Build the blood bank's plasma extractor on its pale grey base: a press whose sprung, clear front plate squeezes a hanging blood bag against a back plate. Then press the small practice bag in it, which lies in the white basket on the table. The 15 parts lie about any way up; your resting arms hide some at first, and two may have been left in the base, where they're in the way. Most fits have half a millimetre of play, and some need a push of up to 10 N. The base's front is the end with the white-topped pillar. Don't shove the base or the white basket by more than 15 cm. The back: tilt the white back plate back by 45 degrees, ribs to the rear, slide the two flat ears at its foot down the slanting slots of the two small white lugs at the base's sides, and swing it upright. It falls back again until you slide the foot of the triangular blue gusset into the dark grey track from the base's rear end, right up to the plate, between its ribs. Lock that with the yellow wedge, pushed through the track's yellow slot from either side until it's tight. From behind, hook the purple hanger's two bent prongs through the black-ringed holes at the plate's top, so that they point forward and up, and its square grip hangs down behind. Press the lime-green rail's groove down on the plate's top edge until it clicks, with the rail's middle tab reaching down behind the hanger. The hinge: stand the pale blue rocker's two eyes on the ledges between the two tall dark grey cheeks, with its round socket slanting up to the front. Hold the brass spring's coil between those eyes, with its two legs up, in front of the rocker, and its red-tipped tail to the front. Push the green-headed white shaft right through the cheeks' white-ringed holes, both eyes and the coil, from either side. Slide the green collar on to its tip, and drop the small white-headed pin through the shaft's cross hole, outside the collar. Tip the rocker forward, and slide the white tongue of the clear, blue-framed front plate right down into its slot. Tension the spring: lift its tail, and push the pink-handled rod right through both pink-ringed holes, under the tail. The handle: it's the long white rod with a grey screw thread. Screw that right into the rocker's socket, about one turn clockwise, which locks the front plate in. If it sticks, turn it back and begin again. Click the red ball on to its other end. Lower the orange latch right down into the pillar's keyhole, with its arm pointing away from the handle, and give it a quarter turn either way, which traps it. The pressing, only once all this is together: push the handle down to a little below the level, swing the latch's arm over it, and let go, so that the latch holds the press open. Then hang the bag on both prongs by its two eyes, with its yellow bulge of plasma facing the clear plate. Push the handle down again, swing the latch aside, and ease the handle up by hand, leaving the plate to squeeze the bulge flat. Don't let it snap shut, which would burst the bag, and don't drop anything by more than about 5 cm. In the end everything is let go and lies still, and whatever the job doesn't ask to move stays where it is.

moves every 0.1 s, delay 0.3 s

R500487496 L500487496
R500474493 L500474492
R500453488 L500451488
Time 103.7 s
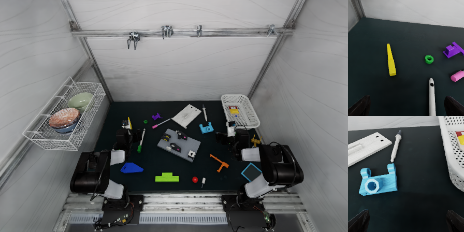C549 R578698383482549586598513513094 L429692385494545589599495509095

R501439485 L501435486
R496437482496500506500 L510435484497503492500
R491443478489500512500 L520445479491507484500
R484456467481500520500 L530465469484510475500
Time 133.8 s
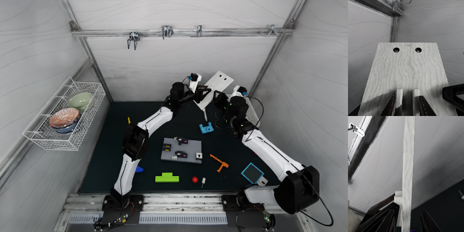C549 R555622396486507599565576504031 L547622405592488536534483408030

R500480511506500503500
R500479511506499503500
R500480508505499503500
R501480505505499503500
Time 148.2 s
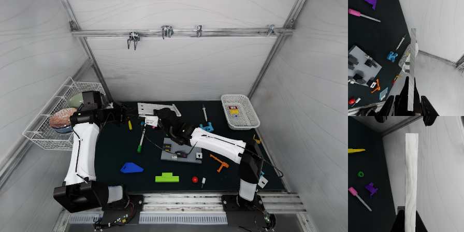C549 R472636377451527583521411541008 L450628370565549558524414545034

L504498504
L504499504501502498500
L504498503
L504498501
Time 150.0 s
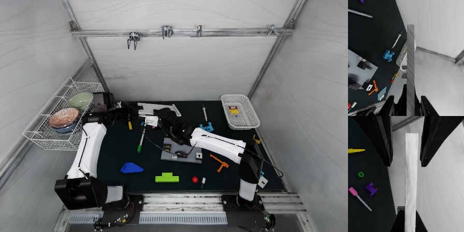C549 R472636377451527583521411541008 L458633375570545556524412541034

L501505510501497502500
L501505509501497502500
L502505509501497501500
L500504508501497501500
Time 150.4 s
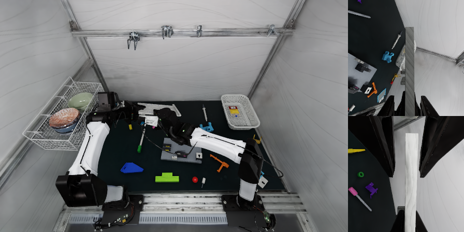C549 R472636377451527583521411541008 L460634378569545556524412541034

L498503507500497501500
L497502506500497502500
L497501504500497502500
L497500503501497502500
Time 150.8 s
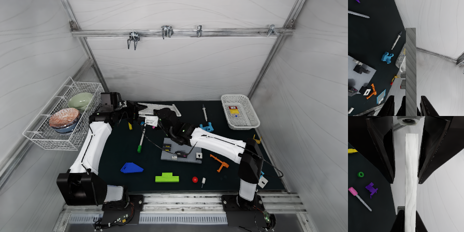C549 R472636377451527583521411541008 L462635379569545557524412541034

L496499503501498502500
L496499503501498502500
L497499502
L497499501
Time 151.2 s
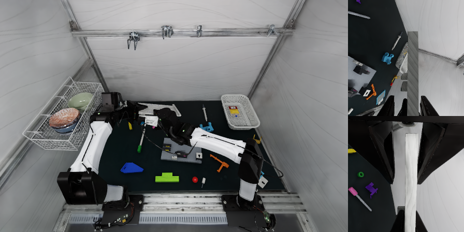C549 R472636377451527583521411541008 L462636380569545557523412541034

L498498501
L499498500
L500498500
L500498500
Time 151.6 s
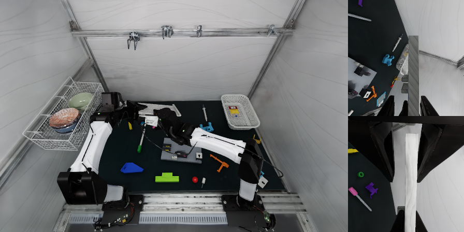C549 R472636377451527583521411541008 L461636380568546558524412542034

L500498500
L500498500
L500498500
hold
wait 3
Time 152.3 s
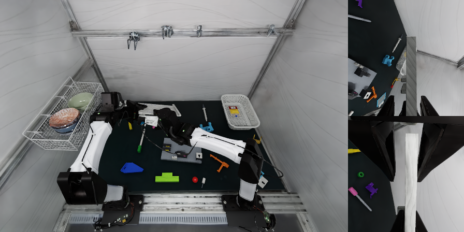C549 R472636377451527583521411541008 L461636380567546558524412541034

L501500499500500499466
L500500499500500499466
L500500499500500500488
R501498501 L500501499501501501493
L501501499501501501493
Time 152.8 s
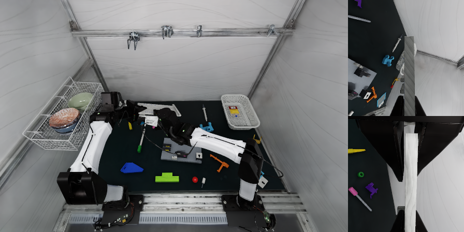C549 R472636377451527583521411541008 L461636380567546558524412541012

L500501499501501501493
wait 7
L501501499
L501502498
L500502498
L500502499
L500502499
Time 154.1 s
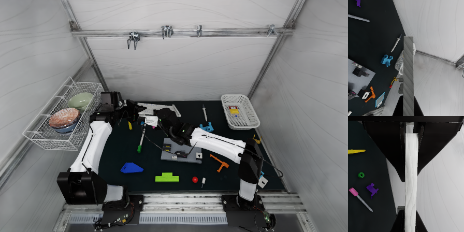C549 R472636377451527583522412541008 L461635380567545559523412541008

L500502499
L500502499
L500502499
L500502499
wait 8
R500500500500500500516
R500500500500500500516
R501499500499501502512
R501497501498502505500 L500498501496497496493
R501495501498502506500 L499498502496496496493
R501495501498502506500 L499498501496496496493
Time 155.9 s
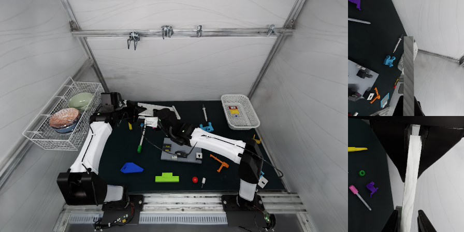C549 R472637376450528582516410540023 L461636380568545558528411537008

R506493493499502506500 L499497502496496496493
R511491485499502505500 L500497502497497496493
R516490480500502503500 L500496502498498497493
R519489477 L499494503
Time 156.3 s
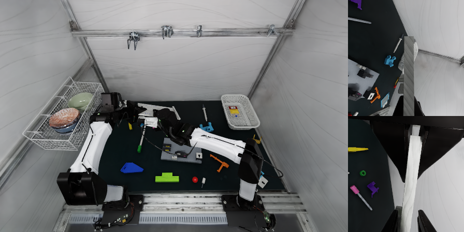C549 R472637376450528582517411541023 L461637380567546558527412538008

R517490478 L498494504
R514493485 L498494504
R513495488 L497495505
R513497489 L497496505503499501493
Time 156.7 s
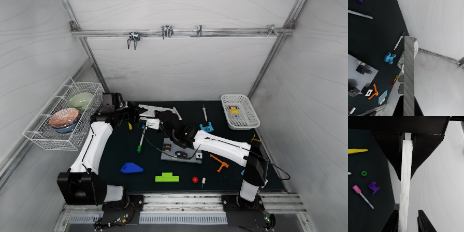C549 R474636372450527582520411541023 L462637379568547556525413542008

R514499487 L497497504
R514500487 L498498503
R513500488 L498499503
R513501488 L499499502
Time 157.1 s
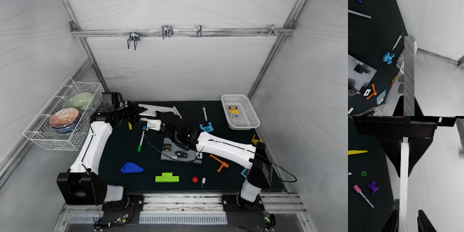C549 R476633369450525583521411540023 L462636379568546557524412542008

R510508489498500497500 L502497500
R506519491496500495500 L504495498501502498493
R502525494495499493500 L505494497501502498493
R502527495495499493500 L505494497501502498493
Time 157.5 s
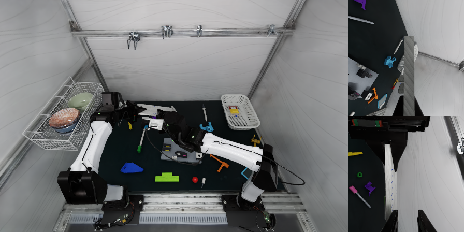C549 R478627367450521584525411538023 L461637381566547559525413542008

R501527494495499493500 L504495497501502498493
R501527494495499493500 L504495497501502498493
R501522495496499494500 L503495498
R501515496497499495500 L503496498
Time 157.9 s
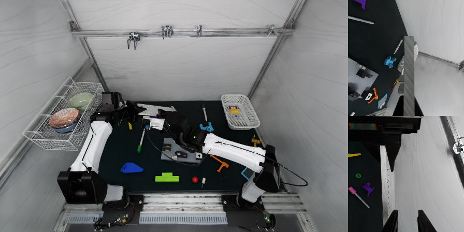C549 R479626366450520584527411537023 L461637381566547559525413542008

R502508498498500497500 L501497499
R501504499 L500497499
L500498499
L500498499
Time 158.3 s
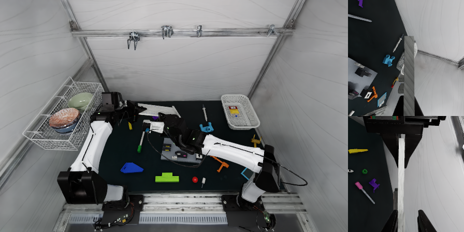C549 R479631365451525583523411540023 L461637380567546558525412541008

L500498499
L499498500
L500498500
hold
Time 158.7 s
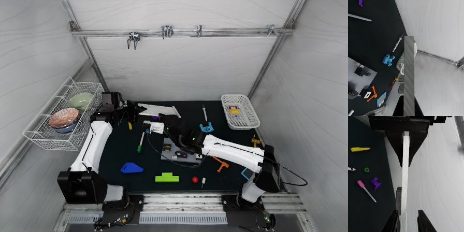C549 R480632364451527583521411541023 L461637380567546558524412542008

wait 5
R510499489500499498500 L498511495503504506493
R520501478499498496500 L496521491506508512493
R533520479496493487500 L494538482510516520493
R542537486493489479500 L493555474511522526493
R542560497489484472500 L493566469512526528493
R540576504485481469500 L495567465513529529493
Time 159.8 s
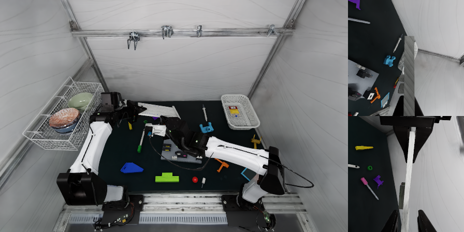C549 R482633361450528582519411542023 L461636380567546558528411537008

R537582501481478470500 L499561467512528525493
R536582494478475473500 L503555469511526521493
R538574485475473479500 L505544478508519514493
R540567479473472485500 L506537484504514510493
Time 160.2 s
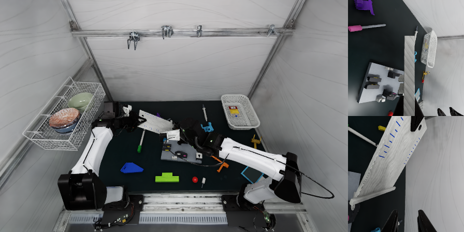C549 R498647360451548573495415552023 L459653372567556550558420512008

R536555473473474491500 L504524491502508506493
R531546468474476496500 L503516494501505504493
R520533468478479500500 L501514494499503502493
R515524470481483502500 L501514494497502502493
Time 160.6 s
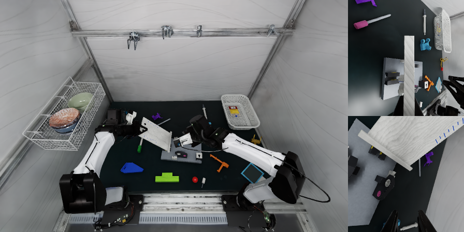C549 R513669360452573549468434568023 L460663366567560544569428494008

R507514477487487502500 L501515493496501502493
R502508483490491502500 L501515493496501501493
R500506487493493501500 L500514493496501501493
R501505490494495500500 L500508496
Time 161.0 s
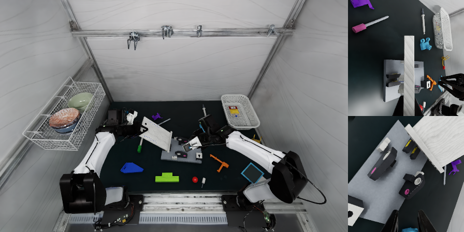C549 R521678355448580529458446573023 L460663367567560544570429490008

R501505492495496500500 L499504498
R502505493495497500500 L500503498
R501505495496498500500 L500502498
R501504497497499500500 L500502498
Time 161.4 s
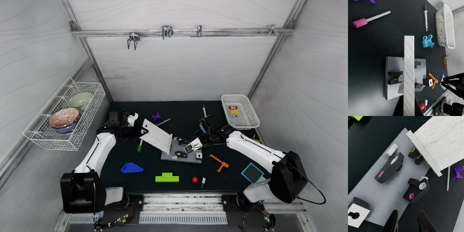C549 R521679352445580522455449573023 L460666365567561542570430490008

R500504498 L500502499
R500503500
R500503500
R500502501
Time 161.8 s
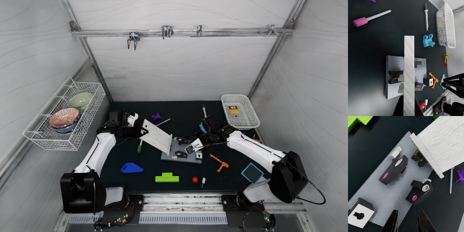C549 R521679350444581519454451573023 L460666365567562542571430491008

hold
hold
L502503503498502500493
L504504506496503500493
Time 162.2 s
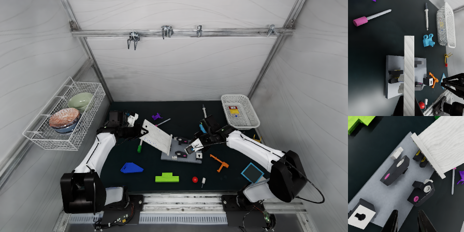C549 R521680350444581518453452574023 L460666365567562541571430491008

L505505508496504499493
L504498507499504499493
L505494507500504499493
L506493507500505499493
L507494509499506498493
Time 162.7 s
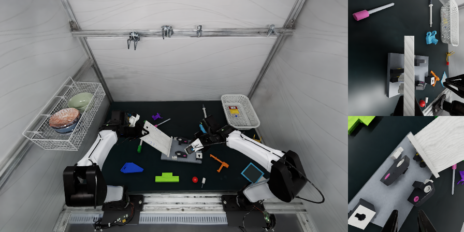C549 R521680350444581518453452574023 L461670366567564537571430494008

L507496507498505498493
L506495503499504498493
L506493501500503497493
L505492500501503497493
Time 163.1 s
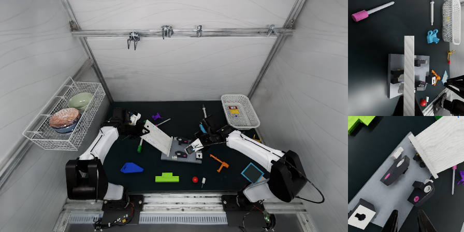C549 R521680350444581518453452574023 L461671368568566533571430494008

L505492500501503497493
L505492501501503497493
L505492501501502497493
L504493501
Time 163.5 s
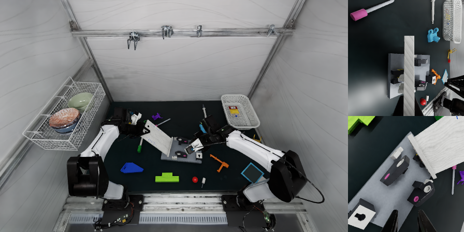C549 R521680350444581518453452574023 L462671368568566532571430494008

L503495500
L501497500
hold
hold
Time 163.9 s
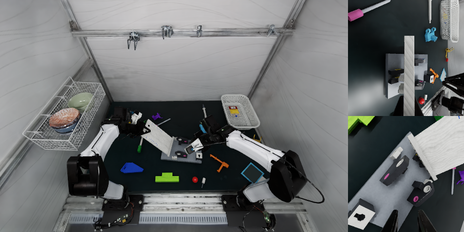C549 R521680350444581518453451574023 L463670368570565531570429492008

hold
hold
L501501501
L502502501500500502493
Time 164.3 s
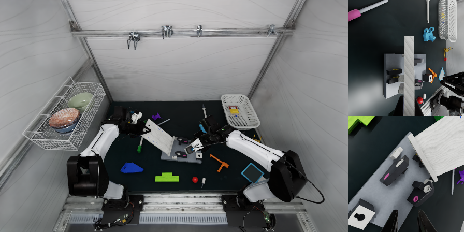C549 R521680350444581518453451574023 L463669368570564531569428492008

L504503501
L504505501
L503506502
L502508503
L502510503500497502493
L501513502500497502493
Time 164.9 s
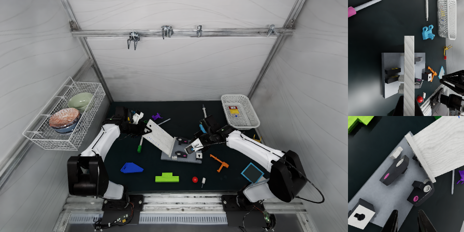C549 R521680350444581518453451574023 L465669368571564529569428490008

L500513503499497502493
L499511505499497502493
L498508508499497502493
L498508509499497502493
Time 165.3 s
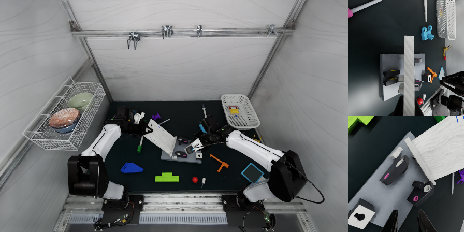C549 R521680350444581518453451574023 L466669368571563530569428489008

L498507506500497502493
L498506502502496502493
L498506499503495502493
L497507496503494502493
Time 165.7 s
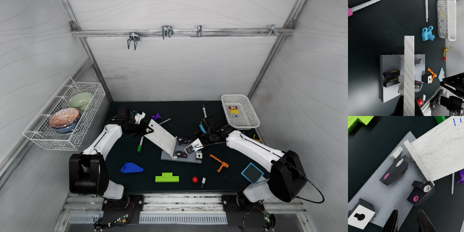C549 R521680350444581518453451574023 L467671369572563530568427490008

L497506495504494502493
L497506495504494503493
L497506495504493503493
L497507494504493503493
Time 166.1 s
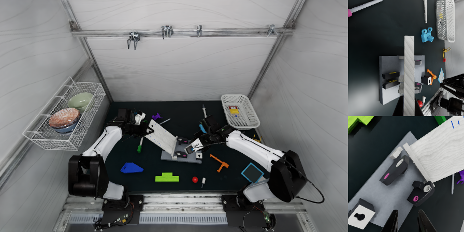C549 R521680350444581518453451574023 L467671369572562532568427490008

L497507494504493502493
L497508494503493502493
L497508495503493502493
L497508494503492502493
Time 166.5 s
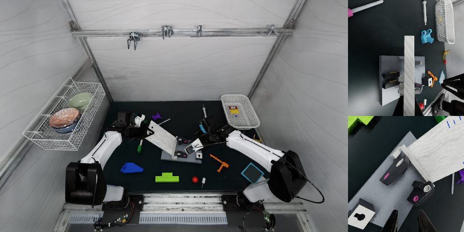C549 R521680350444581518453451574023 L468672366571561537568427489008

L498508496502493502493
L499509498501494502493
L499509499501496502493
L500510499501496503493
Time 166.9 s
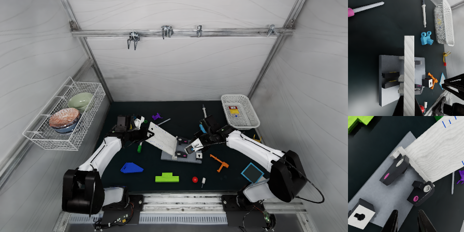C549 R521680350444581518453451574023 L468672364570559541568427489008

L500510500501497503493
L499510501501497503493
L499510501501498503493
L499510501501498503493
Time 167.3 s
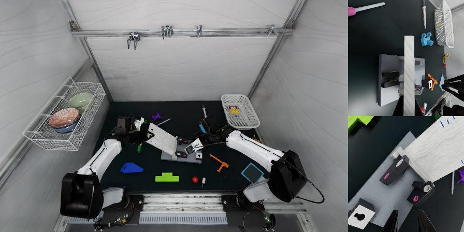C549 R521680350444581518453451574023 L468673363569559543568427490008

L499510501501498503493
L499510501501498503493
L499510501501498503493
L499510501501498503493
L501512501501498503493
L502513500501498503493
L503515500501498503493
L505516500501498503493
L500500500500500500493
L500500500
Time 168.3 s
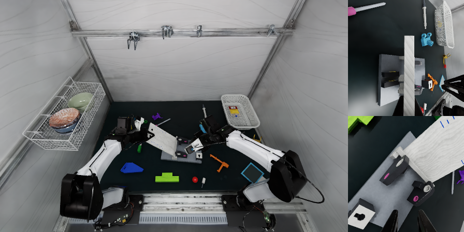C549 R521680350444581518453451574023 L468673363568559543568427491008

L499500499
hold
hold
L501502499
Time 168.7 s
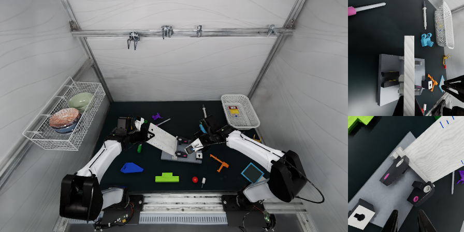C549 R521680350444581518453451574023 L469673363568558544568427491008

L502504499
L502506499
L502508499500500501493
L503510499
L504511499
L504513499501499502493
L500500500500500500493
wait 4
L502502500
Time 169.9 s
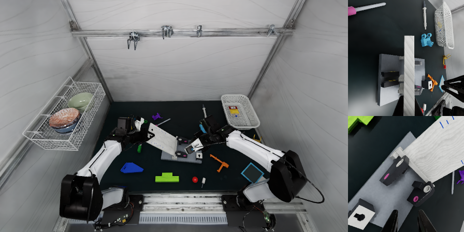C549 R521680350444581518453451574023 L469673363568558544568427491008

L503504499
L503506499
L504508499
L505510499500500501493
L506512499
L500500500
hold
hold
hold
hold
L501503500
L502505499
L503506499
L504509499
L504510499
L500500500
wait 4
L499504499
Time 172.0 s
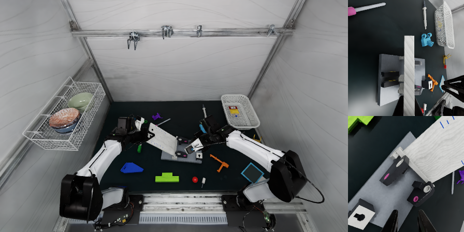C549 R521680350444581518453451574023 L469672363568559544568428491008

L499508498500499501493
L499508497
L498508496
L497509496
L497510495
L496511496
L495511498
L496511499
L496511500
L497510501
L498510502
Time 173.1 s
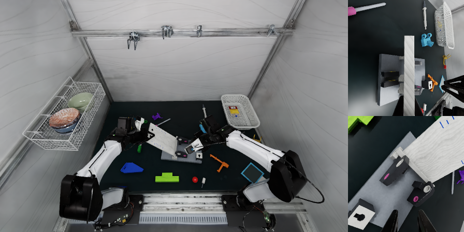C549 R521680350444581518453451574023 L469672363568559544568427491008

L499509502
L500507501
L500507500
L500507499
L499508499
L498509499
L498509499
L498509499
L498509499
L498509499
L498509499
L498509499
L498508499
L498508499
L496506499
L493503499
L493504499
L494504499
L496504499
L496504498
L496504499
L496504498
L496504499
L496504498
L497504499
